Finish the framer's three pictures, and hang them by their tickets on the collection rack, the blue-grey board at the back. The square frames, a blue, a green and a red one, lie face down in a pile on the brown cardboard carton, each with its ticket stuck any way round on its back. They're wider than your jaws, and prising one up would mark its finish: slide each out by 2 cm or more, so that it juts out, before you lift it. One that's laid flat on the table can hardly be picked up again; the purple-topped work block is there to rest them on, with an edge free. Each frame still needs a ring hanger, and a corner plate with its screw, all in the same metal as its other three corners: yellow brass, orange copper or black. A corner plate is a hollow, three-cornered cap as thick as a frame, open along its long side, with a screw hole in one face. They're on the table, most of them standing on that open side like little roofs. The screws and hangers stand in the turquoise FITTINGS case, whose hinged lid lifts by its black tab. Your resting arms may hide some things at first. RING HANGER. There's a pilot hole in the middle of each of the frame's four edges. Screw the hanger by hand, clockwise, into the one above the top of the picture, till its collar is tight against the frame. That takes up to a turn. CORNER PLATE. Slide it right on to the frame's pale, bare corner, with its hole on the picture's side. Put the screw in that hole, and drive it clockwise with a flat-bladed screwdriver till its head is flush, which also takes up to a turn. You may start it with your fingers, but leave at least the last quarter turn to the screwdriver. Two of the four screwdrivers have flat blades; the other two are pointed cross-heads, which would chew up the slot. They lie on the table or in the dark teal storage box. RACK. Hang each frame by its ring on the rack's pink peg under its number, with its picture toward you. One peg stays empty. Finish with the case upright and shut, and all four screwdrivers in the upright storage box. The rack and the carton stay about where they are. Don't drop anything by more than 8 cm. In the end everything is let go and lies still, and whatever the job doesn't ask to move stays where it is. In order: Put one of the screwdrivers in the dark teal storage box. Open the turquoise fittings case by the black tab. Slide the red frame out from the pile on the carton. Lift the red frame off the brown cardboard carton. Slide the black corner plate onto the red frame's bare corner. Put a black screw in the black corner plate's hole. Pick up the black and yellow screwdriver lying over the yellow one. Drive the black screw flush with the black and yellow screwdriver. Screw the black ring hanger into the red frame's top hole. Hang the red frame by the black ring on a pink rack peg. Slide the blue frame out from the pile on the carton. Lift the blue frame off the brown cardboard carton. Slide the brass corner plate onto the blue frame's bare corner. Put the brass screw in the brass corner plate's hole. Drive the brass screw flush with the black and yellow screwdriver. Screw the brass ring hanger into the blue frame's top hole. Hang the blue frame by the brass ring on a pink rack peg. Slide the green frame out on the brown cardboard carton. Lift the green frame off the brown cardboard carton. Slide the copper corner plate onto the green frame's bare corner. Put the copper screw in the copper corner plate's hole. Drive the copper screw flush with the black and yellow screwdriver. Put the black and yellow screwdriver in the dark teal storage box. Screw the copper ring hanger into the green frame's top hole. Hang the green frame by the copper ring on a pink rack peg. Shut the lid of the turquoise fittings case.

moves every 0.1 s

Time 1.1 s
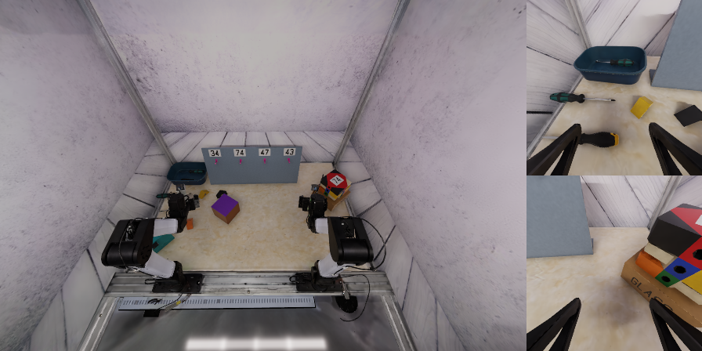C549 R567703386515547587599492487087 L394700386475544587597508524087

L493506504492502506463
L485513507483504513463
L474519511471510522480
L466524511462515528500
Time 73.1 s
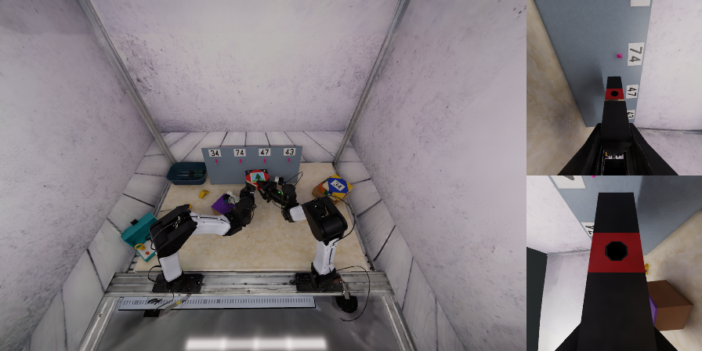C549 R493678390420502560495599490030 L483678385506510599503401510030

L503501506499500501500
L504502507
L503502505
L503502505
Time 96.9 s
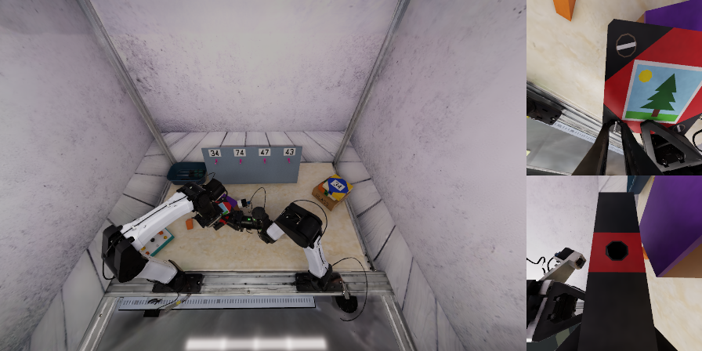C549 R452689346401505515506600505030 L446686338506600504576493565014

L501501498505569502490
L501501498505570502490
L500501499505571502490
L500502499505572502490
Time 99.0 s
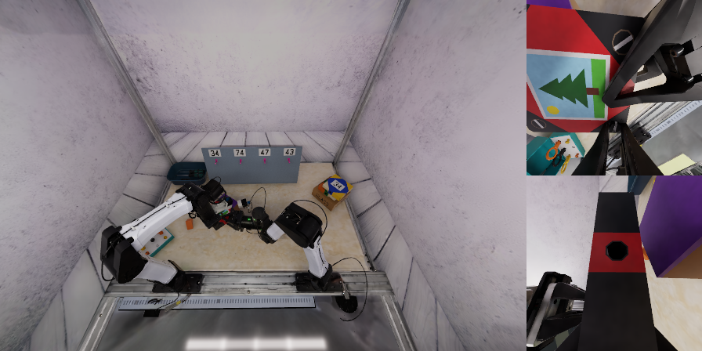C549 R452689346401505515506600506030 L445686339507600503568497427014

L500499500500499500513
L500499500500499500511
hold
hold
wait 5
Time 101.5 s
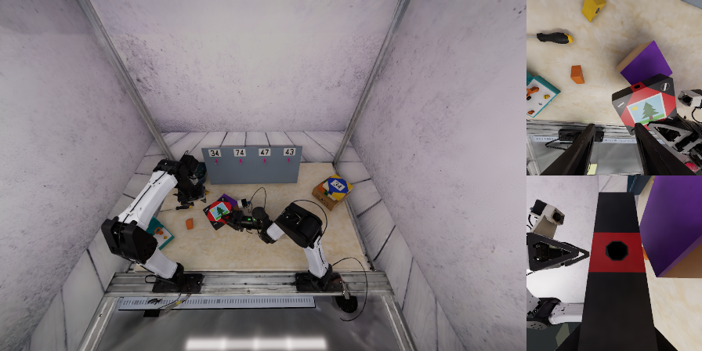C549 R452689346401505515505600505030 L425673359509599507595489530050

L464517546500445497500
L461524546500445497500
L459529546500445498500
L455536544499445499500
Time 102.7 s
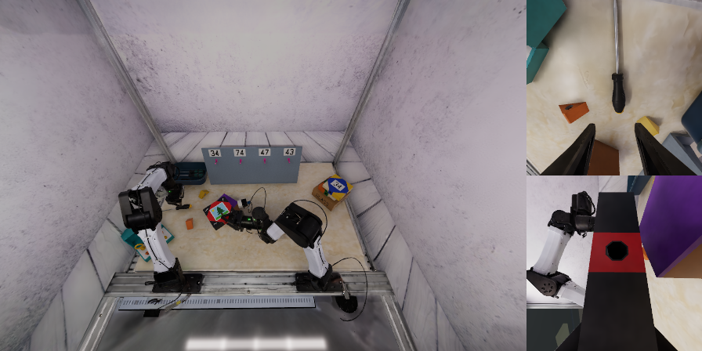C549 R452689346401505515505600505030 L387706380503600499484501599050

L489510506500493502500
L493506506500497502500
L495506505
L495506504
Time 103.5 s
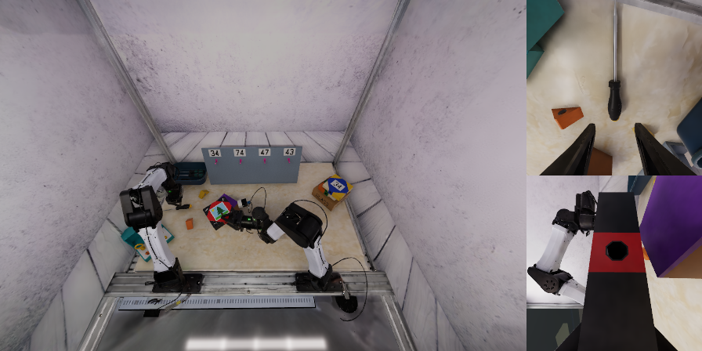C549 R452689346401504515505600505030 L385708381501600499479501598050

hold
hold
hold
L501511501501501500500
L502521502501503500500
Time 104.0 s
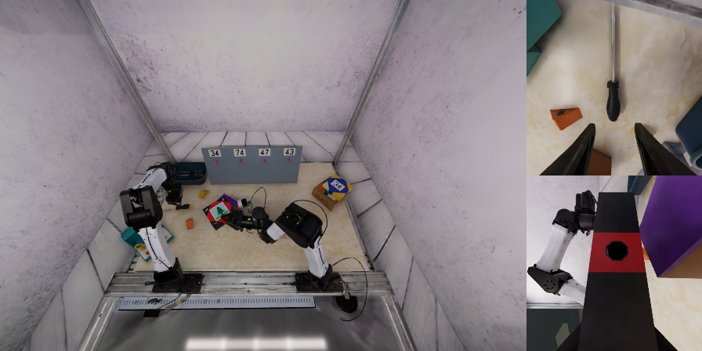C549 R452689346401504515505600505030 L384709382500600500479500598050

L503522500
L503524500
L502523501
L502522501501503500500
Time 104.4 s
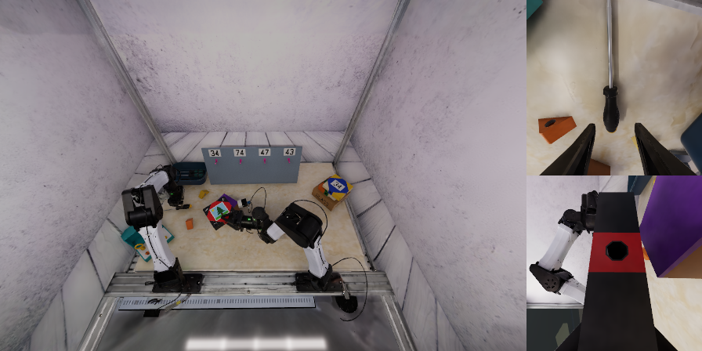C549 R452689346401504515505600505030 L384715382500600501480499598050

L503519499
L503516498
L503514497499502499500
L504514496498502499500
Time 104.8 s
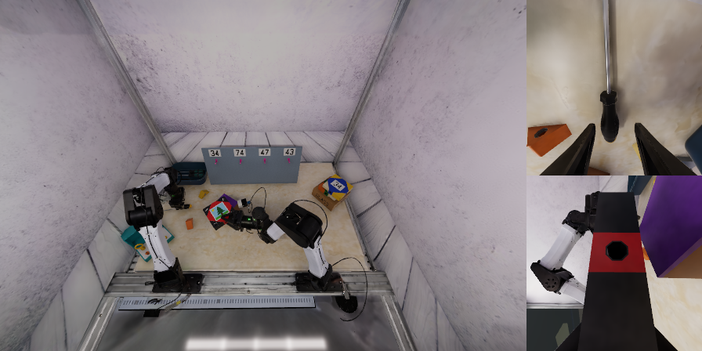C549 R452689346401504515505600505030 L384718383500600502480498598050

L504515494497502499500
L504516493497502499500
L504515493497502499500
L504512493497502499500
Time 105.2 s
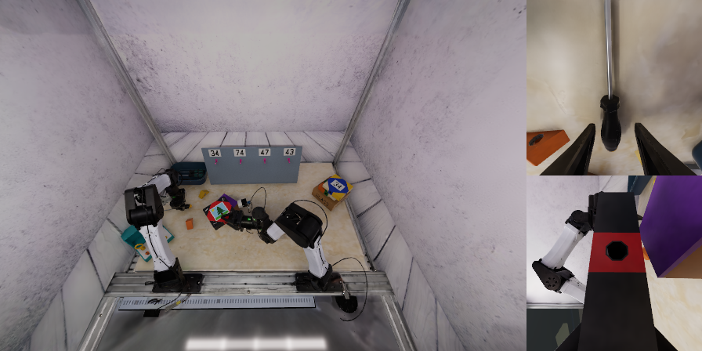C549 R452689346401504515505600505030 L384721382500600501480499598050

L504508494498502499500
L504506494498502499500
L504506494498502499500
L504505494498502499500
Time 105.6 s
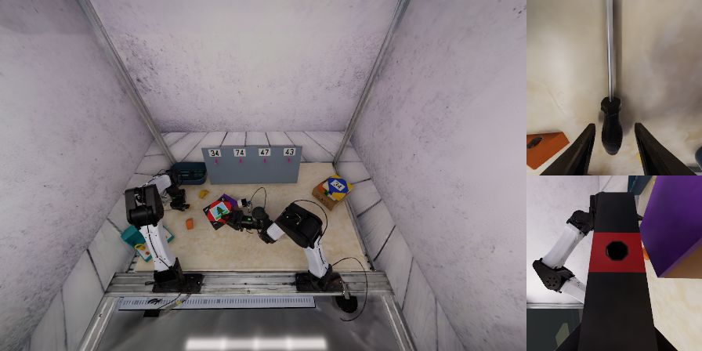C549 R452689346401504515505600505030 L384722382500600500480500598050

L504504495
L503503498
L502501499
hold
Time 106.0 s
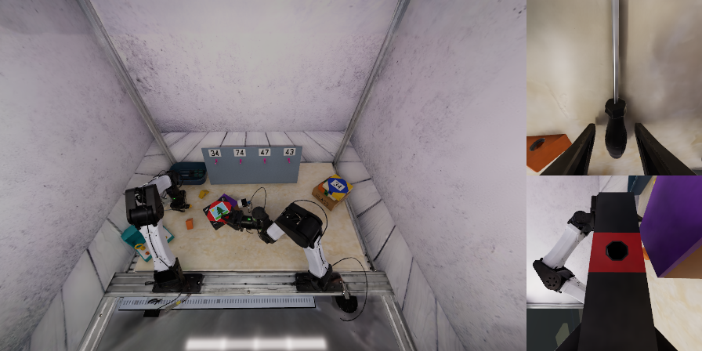C549 R452689346401504515505600505030 L385723381500600499481501598050

hold
L501500500500500500460
L501500500500500500460
L500500500500500500469
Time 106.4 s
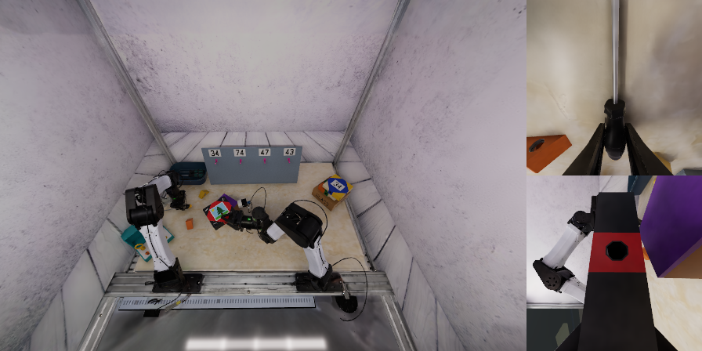C549 R452689346401504515505600505030 L385723381500600499481501598024

L500500500500500500477
L500500500500500500477
L500500500500500500477
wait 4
L499490500499503500490
L499480500499506499490
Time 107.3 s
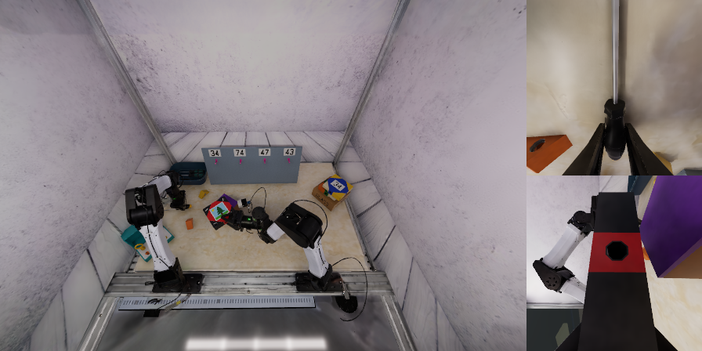C549 R452689346401504515505600505030 L385722380501600499482501598024

L492479507499520499490
L486481515499533499490
L480488521499544499490
L476496520497550499490
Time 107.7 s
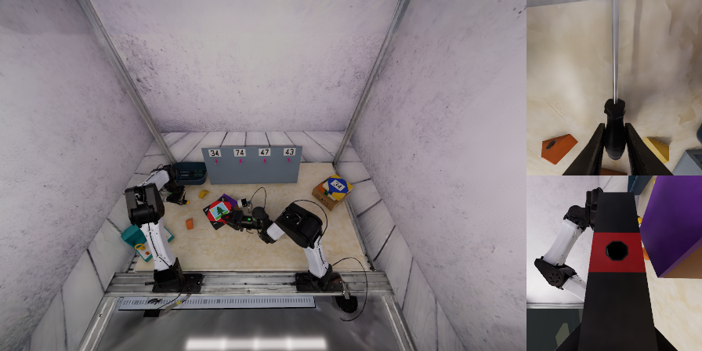C549 R452689346401504515505600505030 L381718387500600500512500599024

L477499518497546499490
L479497519498541499490
L482499519501530500490
L485502519503521501490
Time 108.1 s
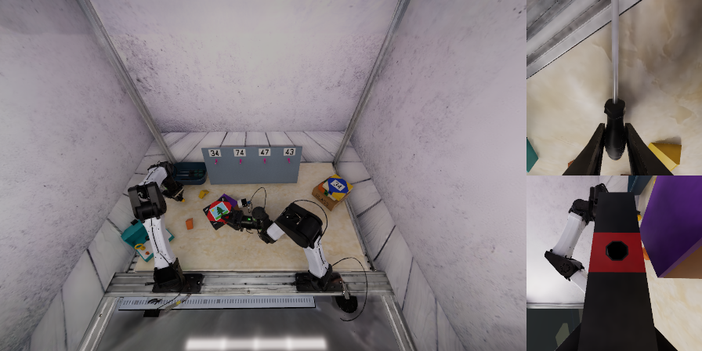C549 R452689346401504515505600505030 L374719394501600499547500588024

L491509508501512501490
L496514501499507500490
L497509500500503500490
L497505501
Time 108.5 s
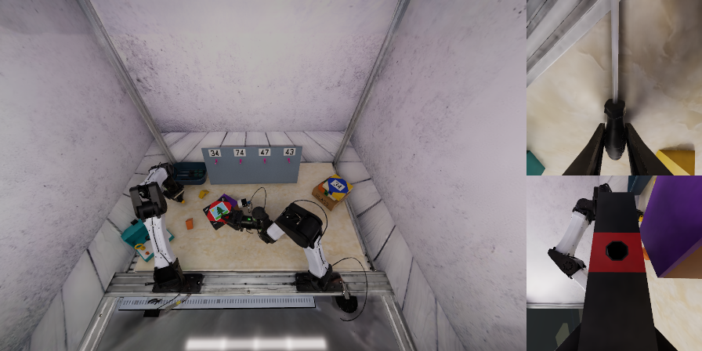C549 R452689346401504515505600505030 L373723394501600498554502584024

L496502503501501500522
L496501503502500500522
L496501503502500501519
L496501503
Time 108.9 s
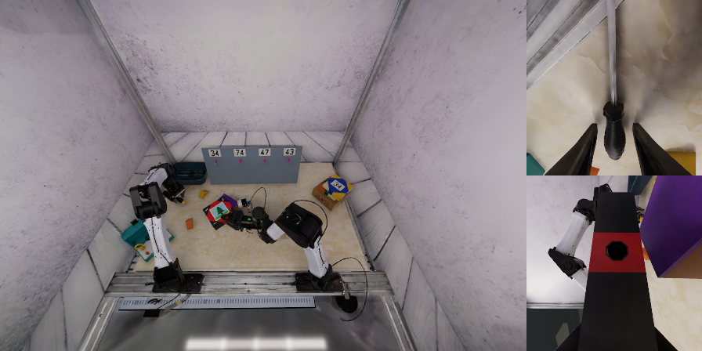C549 R452689346401504515505600505030 L373723395501600499554501584045

L498500502
hold
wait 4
L500490498499500500500
L501480497
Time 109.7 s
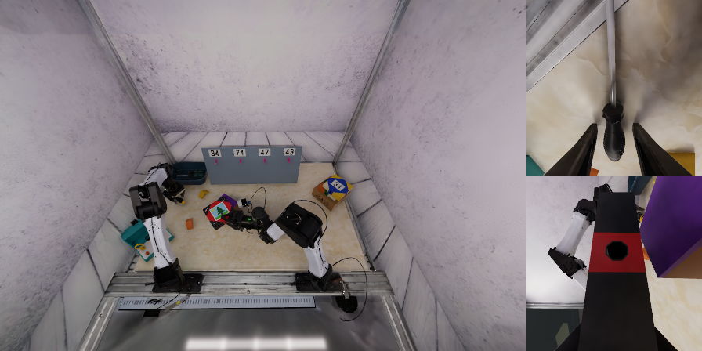C549 R452689346401504515505600505030 L372723395501600499554501584045

R502501505502502499490 L497472502501501502506
R505502511505504498490 L494467507504502505506
R516498532512513495490 L486467514510505517500
R527494552517522493490 L479467519515506529500
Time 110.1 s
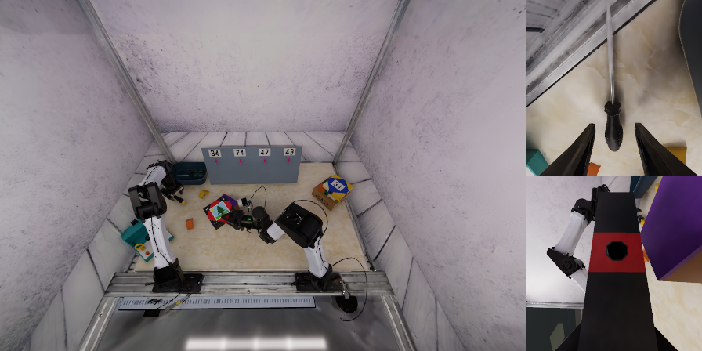C549 R454688349402504519507599512030 L370719396494600501556502583050

R536489566521530491490 L484462520521506539500
R541488570522533490490 L491453525526507544500
R540492563522532488490 L499451526531505544500
R539496557521531487490 L501451527534503543500
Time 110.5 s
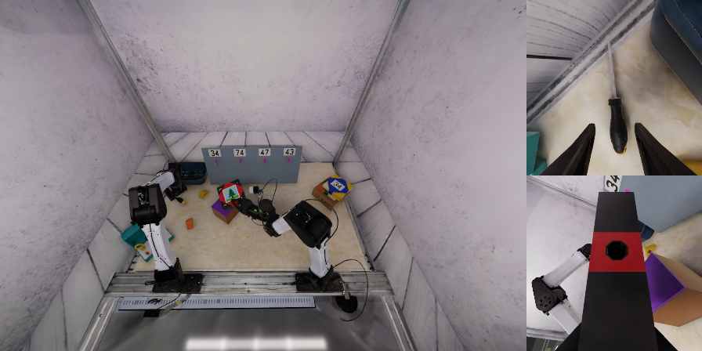C549 R464682368412502547518593531030 L372715395461590517561512578050

R538501551519529486490 L499456523536499538500
R538504546518528485490 L498458521538497534500
R537507539516525485490 L497459516538496530500
R536510534515524485490 L497458512538495527500
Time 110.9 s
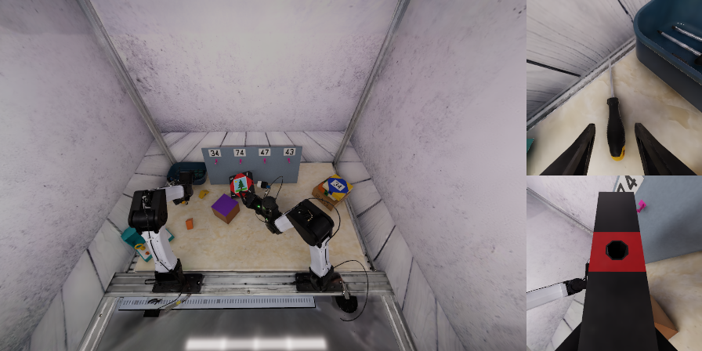C549 R474681380426501568538583541030 L374715394437569537560513579050

R533516528513520486490 L497459507534494523500
R531522522510518486490 L498460503531493520500
R526529516505514487490 L500464501525494515500
R522534511500511488490 L501469499519496511500
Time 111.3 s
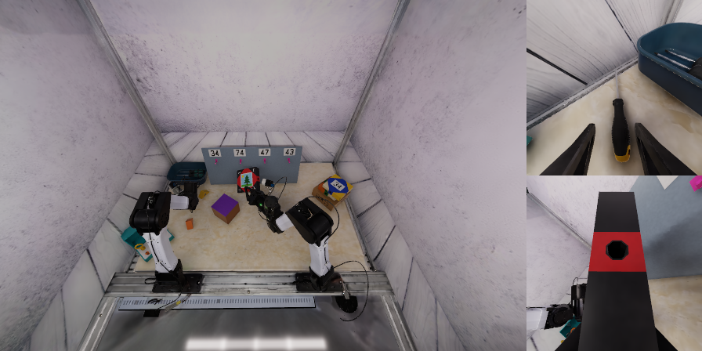C549 R481680386437497578552573545030 L374714392426550545556509582050

R517532506497507491490 L501470502515497507500
R513529504496505494490 L500472505513498504500
R510528503496503495490 L500472507511498503500
R509527502495503496490 L501474506510499502500
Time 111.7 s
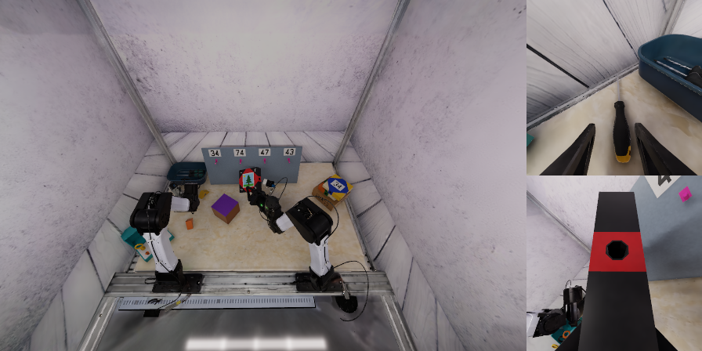C549 R482681387439497579555571545030 L374712391424546546554506584050

R508528502495503495490 L501476505508499502500
R508527502495502496490 L502477505508499502500
R507524501495502496490 L502480504507499502500
R505516501496501497490 L501488503504500501500
